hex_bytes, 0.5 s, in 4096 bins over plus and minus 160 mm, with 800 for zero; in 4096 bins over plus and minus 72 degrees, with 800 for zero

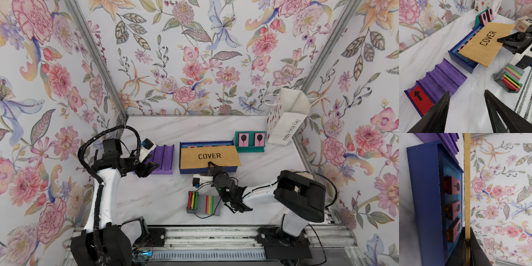R 52 748 422, -34 22 91, -2 -97 23, 6. L -206 670 397, 57 63 52, 68 0 -74, 62. Camera 881, 0 77 64, 100 0 0

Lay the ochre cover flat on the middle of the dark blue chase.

8497618408037EC803FFF80080080080080080055E
